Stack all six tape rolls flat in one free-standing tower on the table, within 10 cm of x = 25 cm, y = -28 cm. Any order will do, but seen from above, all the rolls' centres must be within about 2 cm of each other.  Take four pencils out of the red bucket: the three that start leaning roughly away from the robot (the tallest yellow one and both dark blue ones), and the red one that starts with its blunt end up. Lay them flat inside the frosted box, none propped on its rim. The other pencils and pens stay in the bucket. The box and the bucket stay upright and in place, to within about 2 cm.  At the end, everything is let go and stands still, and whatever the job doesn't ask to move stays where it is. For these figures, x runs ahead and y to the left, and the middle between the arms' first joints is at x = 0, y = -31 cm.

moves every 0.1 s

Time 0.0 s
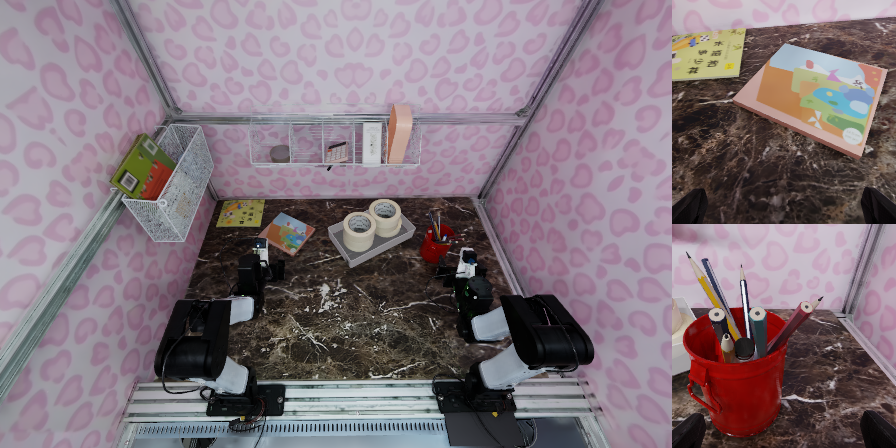C551 R596695372512516598599494489093 L441704378500546589600506498092

R490505495495500500460
R480510489490500499460
R459503488488498498477
R448498488487498498500
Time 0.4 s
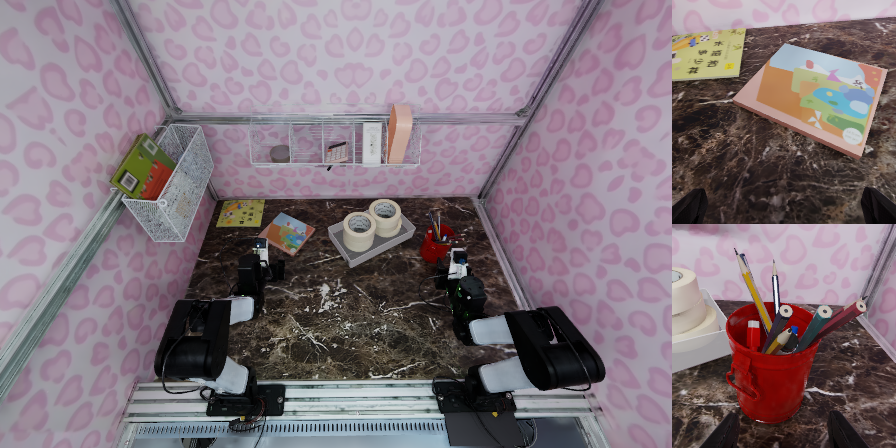C551 R586694369506521598600492496052 L441704378500546589600506498092

R440495500485497497500
R439492513484498497500
R441494526481497495500
R443497531478495494500
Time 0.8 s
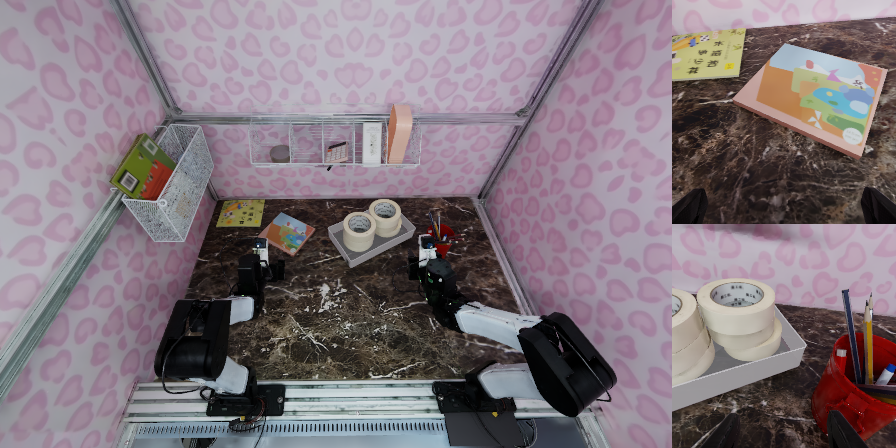C551 R564687374497528596599491506052 L441704378500546589600506498092

R446503532474492493500
R446506528471489492500
R447508521469486492500
R447511514467484493500
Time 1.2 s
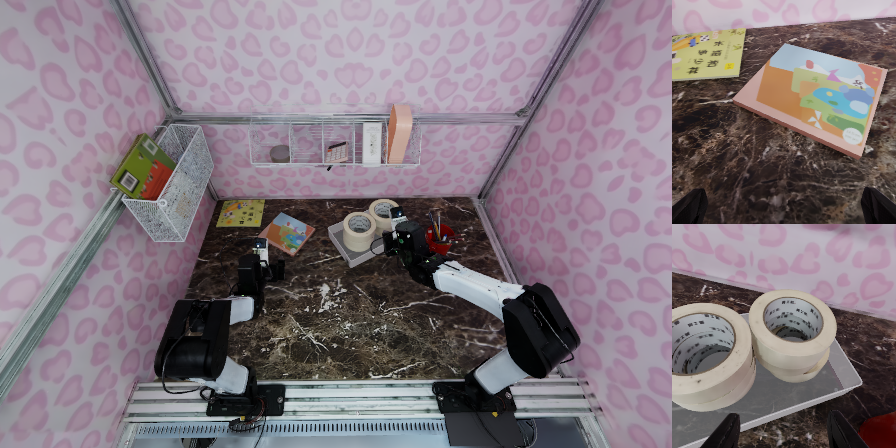C551 R545681388489547588598488518052 L441704378500546589600506498092

R451515505466483493500
R454517499465482493500
R457520494465482493500
R460521490467482493500
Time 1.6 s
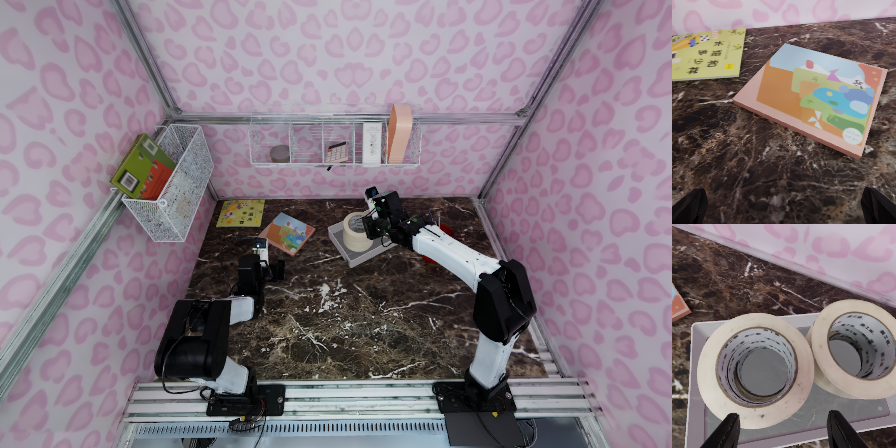C551 R527680397477570567592493538052 L441704378500546589600506498092

R462523488470483493500
R464524488473483493500
R467520492481486494500
R470516496487489496500
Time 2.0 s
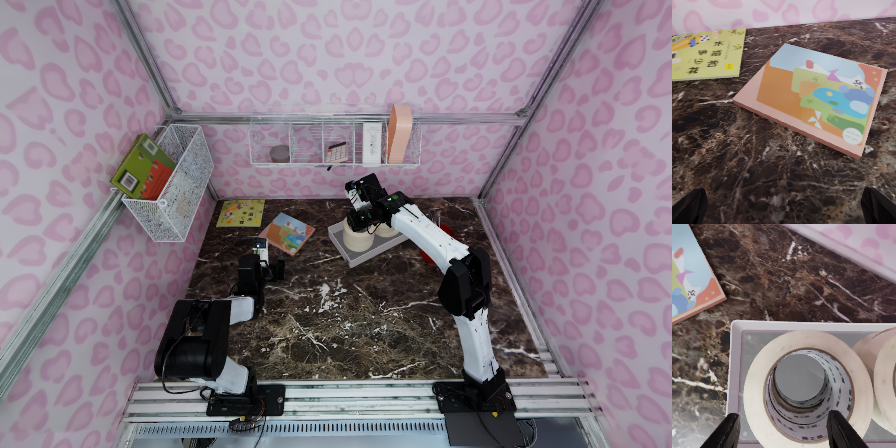C551 R515683400472582550586499551052 L441704378500546589600506498092

R483513492491493497500
R491509491493495497500
R499508489495497497500
R499505493496498498500
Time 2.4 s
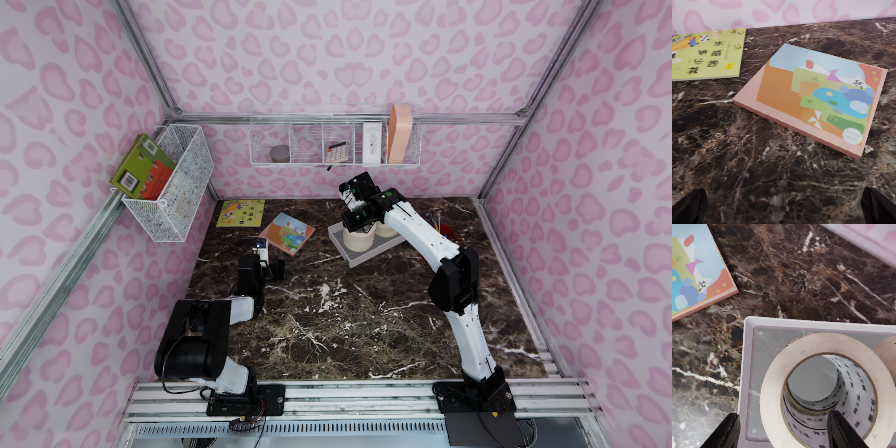C551 R512684399471585545584500554052 L441704378500546589600506498092

R498506494497498498500
R498505495497498499500
R497504496
R497504498
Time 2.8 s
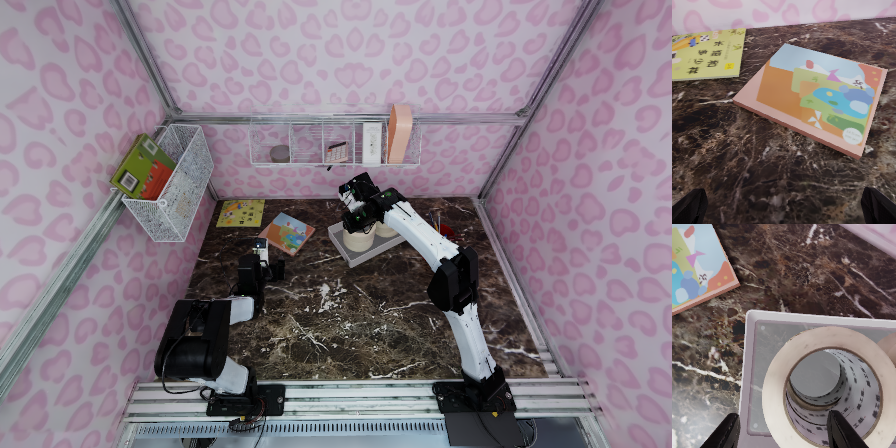C551 R512685398472586543584500555052 L441704378500546589600506498092

R498502499
hold
hold
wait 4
R497507505502500501500
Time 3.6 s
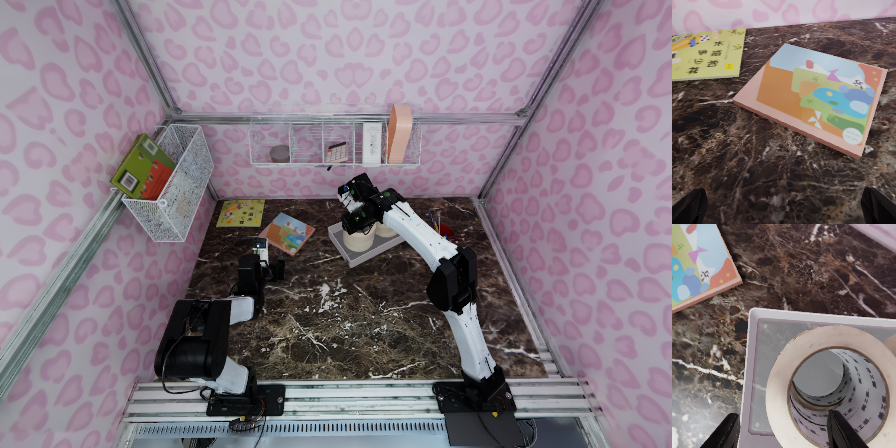C551 R512685398471586542583501555052 L441704378500546589600506498092

R493515509503500501500
R492526510503500501495
R492534510501500500495
R494534507500500499493
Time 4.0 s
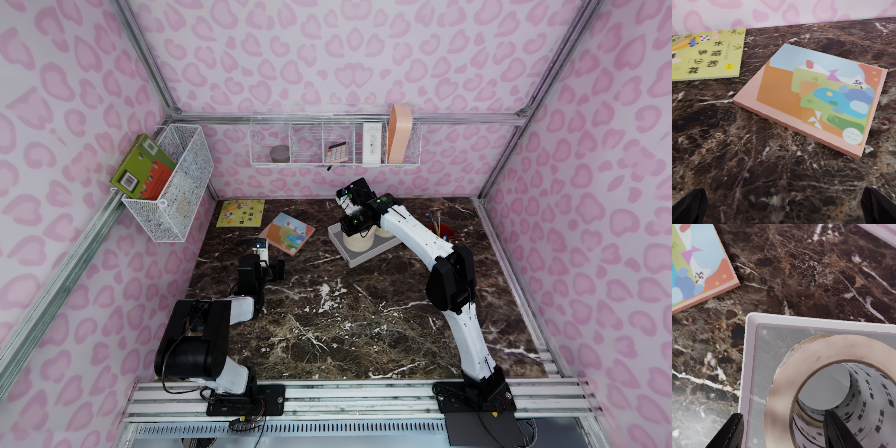C551 R510692400471586543583501556047 L441704378500546589600506498092

R496530505500500499495
R499519502
R499509502
R499503503
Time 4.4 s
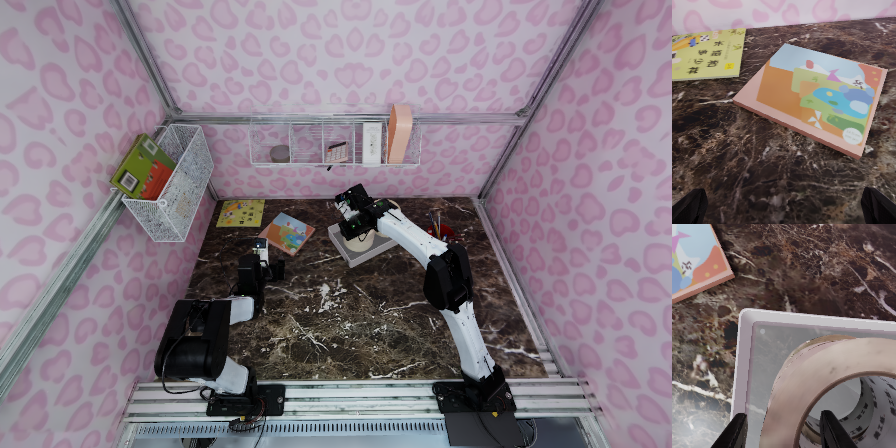C551 R509697400471586542583501556043 L441704378500546589600506498092

R499502502
R500503501500500500495
R500503500500500499495
R500503500500500499492
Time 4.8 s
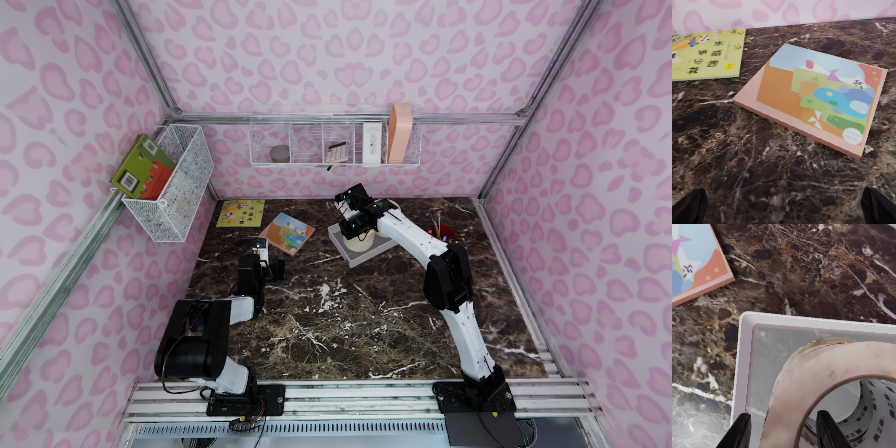C551 R509697401471586542583500556038 L441704378500546589600506498092

R500504500500500499492
R500503500500500500492
R501503500500500500492
R501502499500500500492
